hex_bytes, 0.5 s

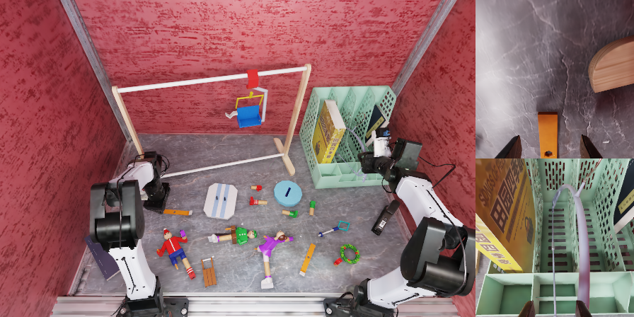R 466 676 570, -5 56 83, 100 0 6, 29. L -272 853 460, 1 100 1, 8 -1 100, 47. Camera 890, 1 77 63, 100 -2 0

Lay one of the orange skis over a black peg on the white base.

800800800800800800AB88087F58988008008007B8
